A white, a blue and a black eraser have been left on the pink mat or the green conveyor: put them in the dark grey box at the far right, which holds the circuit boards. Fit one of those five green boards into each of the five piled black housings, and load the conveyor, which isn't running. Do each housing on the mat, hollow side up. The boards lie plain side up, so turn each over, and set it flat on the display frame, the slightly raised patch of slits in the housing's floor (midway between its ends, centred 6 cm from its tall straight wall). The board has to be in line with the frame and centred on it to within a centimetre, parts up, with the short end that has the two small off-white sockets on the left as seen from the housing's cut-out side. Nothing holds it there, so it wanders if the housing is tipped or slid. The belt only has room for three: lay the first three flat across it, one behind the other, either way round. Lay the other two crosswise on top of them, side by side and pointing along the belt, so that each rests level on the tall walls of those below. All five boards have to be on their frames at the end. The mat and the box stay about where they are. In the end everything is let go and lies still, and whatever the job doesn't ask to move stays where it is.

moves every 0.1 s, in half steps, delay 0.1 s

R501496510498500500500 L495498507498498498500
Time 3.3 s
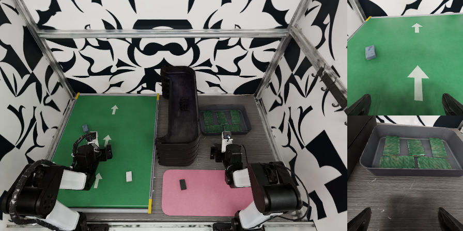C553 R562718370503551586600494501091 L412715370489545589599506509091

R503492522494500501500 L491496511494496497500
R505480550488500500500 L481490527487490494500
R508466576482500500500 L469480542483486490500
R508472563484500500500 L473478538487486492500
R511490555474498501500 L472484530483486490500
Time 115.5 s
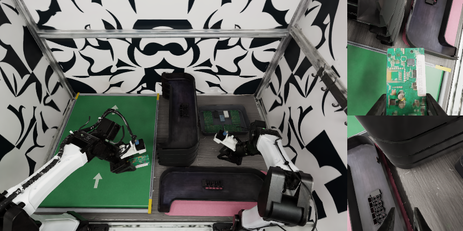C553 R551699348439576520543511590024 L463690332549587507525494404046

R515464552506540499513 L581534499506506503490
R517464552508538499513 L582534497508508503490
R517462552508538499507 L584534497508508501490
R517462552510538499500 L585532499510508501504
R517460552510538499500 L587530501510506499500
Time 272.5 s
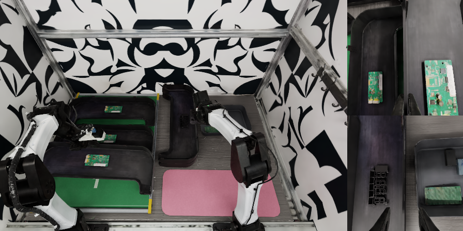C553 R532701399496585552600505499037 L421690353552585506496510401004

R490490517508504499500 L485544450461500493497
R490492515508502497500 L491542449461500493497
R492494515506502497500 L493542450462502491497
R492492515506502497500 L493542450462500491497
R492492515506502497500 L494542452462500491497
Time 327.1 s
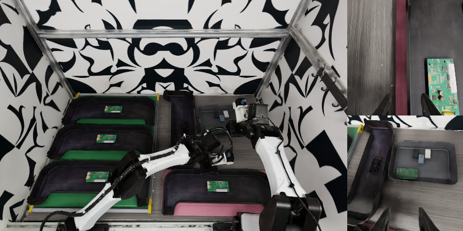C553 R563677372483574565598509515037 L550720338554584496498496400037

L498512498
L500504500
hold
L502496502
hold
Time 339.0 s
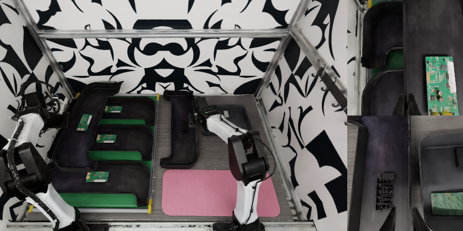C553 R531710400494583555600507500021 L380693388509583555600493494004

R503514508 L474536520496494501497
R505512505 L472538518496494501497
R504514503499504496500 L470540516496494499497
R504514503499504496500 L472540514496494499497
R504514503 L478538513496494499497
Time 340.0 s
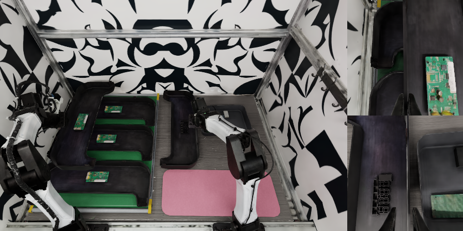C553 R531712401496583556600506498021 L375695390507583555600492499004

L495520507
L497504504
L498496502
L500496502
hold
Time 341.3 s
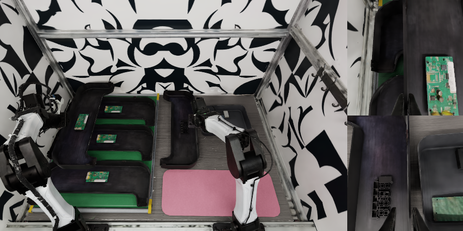C553 R531714402496582557600506498021 L373698392506583555600493500004

R508538501 L505546489
R508530499 L505542491494500499497
R508530497 L505538491
R507532495 L505538489
R509538493494498499500 L505538489494500497497
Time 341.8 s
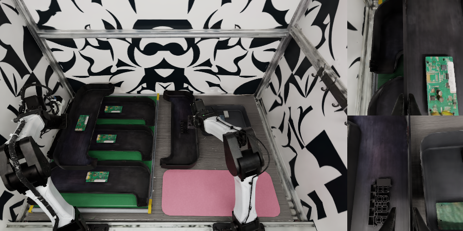C553 R530717404496582558600507498021 L373701392505583556600494500004

R511538490494498499500 L506538487494500497497
R511542490492498499500 L507536489494502497497
R511544489492498497500 L507536489494502497497
R510544487492498497500 L507534489494502497497
R510544487492498497500 L507532489494502497497
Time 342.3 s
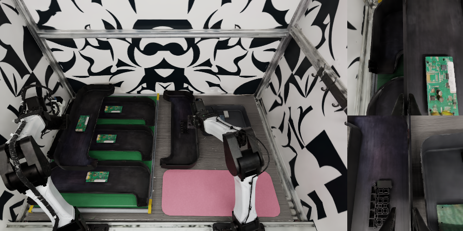C553 R530717405496581559600507498021 L373702392505583556600494500004

R510544487490498497500 L508530487496502497497
R510546485490498497500 L508528487496502497497
R510544485490498497500 L509526489496502497497
R510544485490498497500 L505514493
R510544485490498497500 L502504498
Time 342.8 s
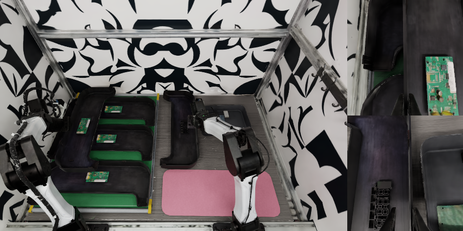C553 R530717405495580559600507498021 L374705391506584554600493500004

R510544485490498497500 L502504498
R510544485490498497500 L502504498
R510544485490498497500 L502504500
R510544485490498497500 L502504500
R510544485490498497500
R510544485490498497500
R510544485490498497500 L502504498
R510544485490498497500
R510544485490498497500
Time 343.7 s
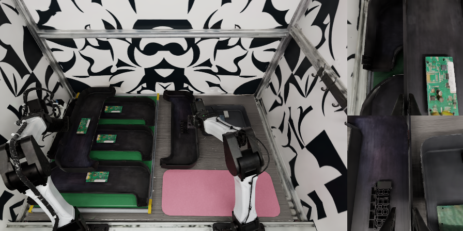C553 R530717405495580559600507498021 L374706391507584554600492500004

R500500500500500500500 L500500500
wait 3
R506496497498500498500
R509484489492498497500
R510478485490498497500
R508480485490498497500
R505480489494498499500
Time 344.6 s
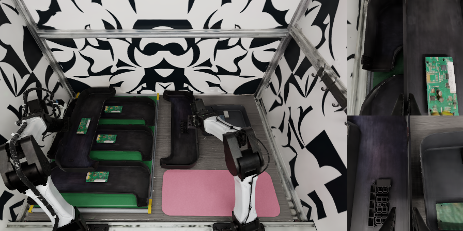C553 R530717404496582557600506498021 L374706391507584554600492500004

R503478494
R502476498
R502474502
R501472504
R501474504
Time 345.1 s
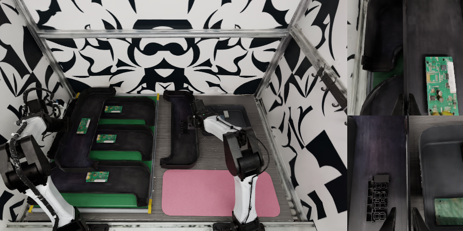C553 R531717402497584554600505498021 L374706391507584554600492499004

R501478504
R502482502
R503480504
R503482504
R501486504
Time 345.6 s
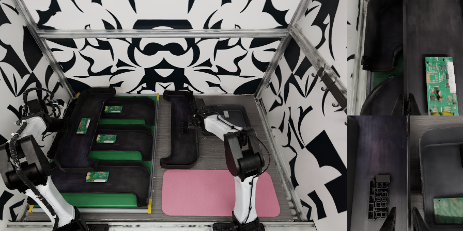C553 R531715402496584554600505499021 L374706391507584554600492499004

R498494502
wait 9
R500504500
R500506500
R500512500
R502516500
R502522500
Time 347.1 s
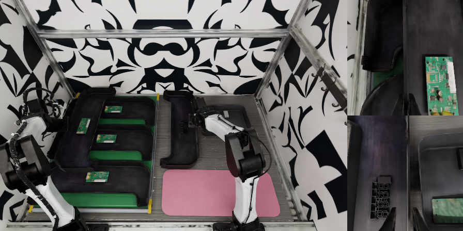C553 R531714403496583555600506499021 L374706391507584554600492499004

R504532497
R503540496
R505548491
R505554489494500499500
R507558489494500499500
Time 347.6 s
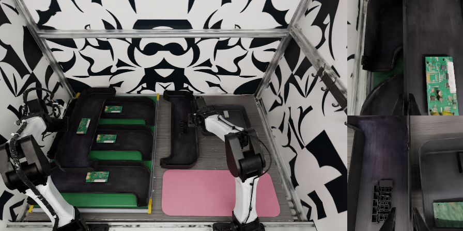C553 R531713404495581558600507499021 L374706391507584554600492499004

R507562489492500497500
R507560489492500497500
R506558487492500497500
R506554487492500497500
R506550487492500497500
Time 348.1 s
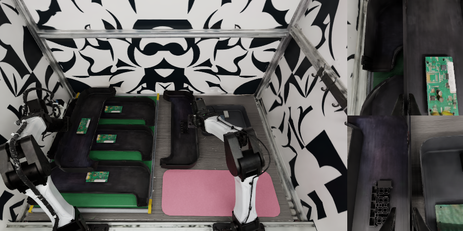C553 R530716405495581559600507499021 L374706391507584554600492499004

R506548487492500497500
R506548485492500497500
R508548485490500497500
R506544487490500497500
R506540487490500497500
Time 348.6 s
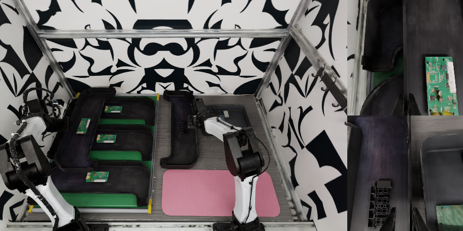C553 R530717405495581559600507499021 L374706391507584554600492499004

R506540487492500497500
R506540487492500497500
R506538487492500497500
R506538487492500497500
R506538487490500497500
R506538487490500497500
R506538487490500497500
R506538487492500497500
R506538487492500497500
R500500500500500500500
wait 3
R503498496498500498500
R511490489492500497500
R514484486490500497500
R514484486490500497500
R513484488492500497500
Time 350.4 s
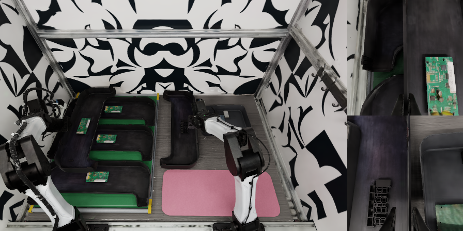C553 R531717404495582557600506499021 L374706391507584554600492499004

R504474499
R499470504
R497468508
R495466511506498501500
R497468510506500503500
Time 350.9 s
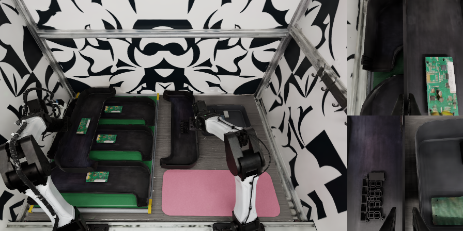C553 R533719402497585553600505499021 L374706391507584554600492499004

R497474506
R499478504
R501480504
R501480504
R501480504
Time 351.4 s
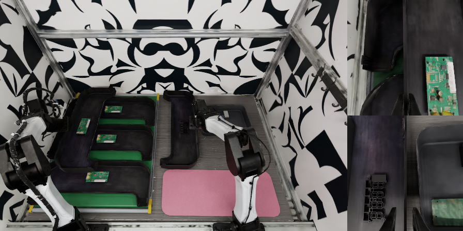C553 R532717402496584554600505499021 L374706391507584554600492499004

R500484502
R500492502
hold
hold
hold
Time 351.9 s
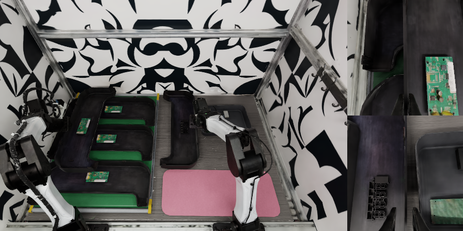C553 R532715403495583556600506499021 L374706391507584554600492499004

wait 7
R500506500
R500508500
R500516500
R500524498
R498530498
R499538494
R501546490
R498552488494500497500
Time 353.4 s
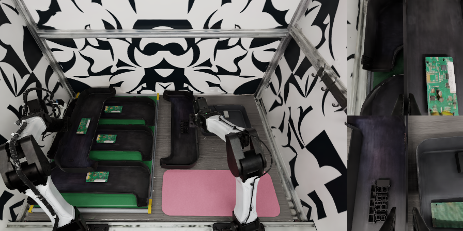C553 R532714404495581558600507499021 L374706391507584554600492499004

R498556488494500497500
R499552490492500497500
R498550488492500497500
R498546488492500497500
R498542488494500497500
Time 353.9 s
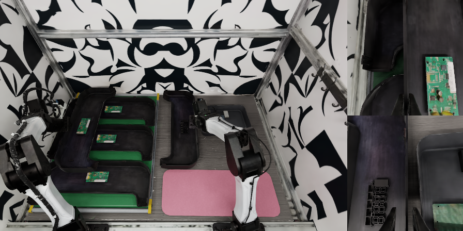C553 R532717404495581558600507499021 L374706391507584554600492499004

R498540488494500497500
R498540486494500497500
R498542486492500497500
R500542484492500497500
R502536486492500497500
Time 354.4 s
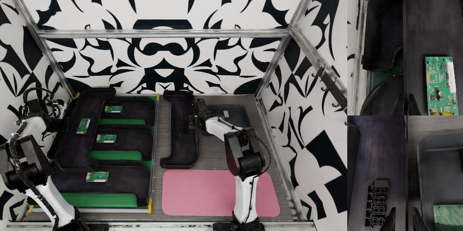C553 R532718404495581558600507499021 L374706391507584554600492499004

R503522490
R500506498
hold
hold
R500498502500500500480 L500500500502500500521
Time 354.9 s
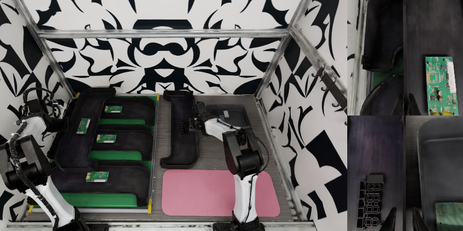C553 R532722403496583555600506499021 L374706391507584554600492499004

R500498502500500500480 L500500500502500500521
R500498502500500500494 L500500500502500500515
L502506502
L502510502
L502510502
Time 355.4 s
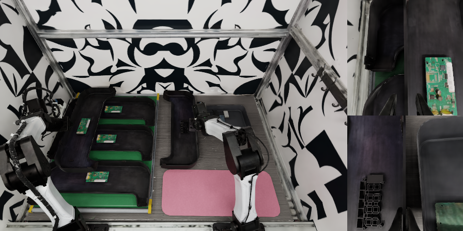C553 R532722403496583555600506499004 L373705391506583555600493499024

R500492500 L502502500
R500486500 L502496500
R498468498 L504476499
R496448497 L504456499
R496432497 L502438500
R493418495 L501420504
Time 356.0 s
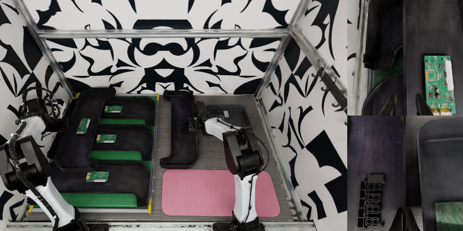C553 R532721403496584554600506499004 L374703391507584554600492499024

R493416495 L502430502
R493416495506500501497 L504448497
R492424497508500503497 L505474493
R490428503510500503497 L505486493
R489430508513500504497 L505488495
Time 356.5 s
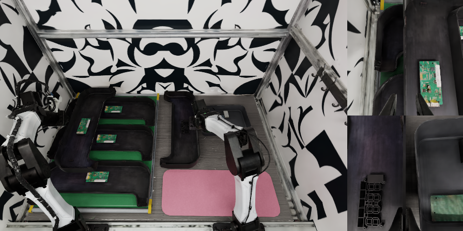C553 R533718401498586551600504498004 L373694391506583555600493499024

R489432508513500504497 L504486499
R489434508513500504497 L502484502
R489434508513500504497 L502484502
R487436510513498506497 L500486502
R488444518515500506497 L500490502
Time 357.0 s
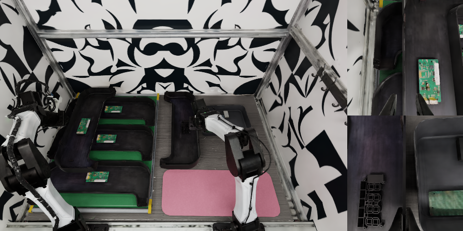C553 R533716399499587550600502498004 L374694391507584554600492500024

R489456522515500506497 L502494502
R490476519511500507497 L502496502
R494492513506500503497 L502496502
R495500509
R497502506
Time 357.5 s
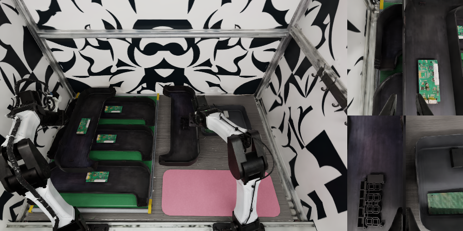C553 R532709401497584554600504498004 L374693391507584554600492500024

R497502506
R497504504
R498506500
R500506500
R500508498
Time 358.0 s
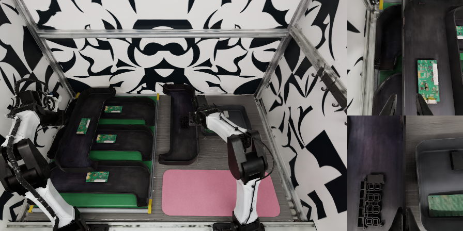C553 R531709402497583556600505498004 L374693391507583555600492499024

R500508498
R500508498
R502508498
R507500495498496500497 L508496499502502498500
R513494492498492502497 L518492496506504497500
R530478480501480504497 L543480488515508490500
R542464468501470506497 L564474479520512485500
R557452458503462506497 L582474477526516480500
R555444458505458505497 L590474482528518480500
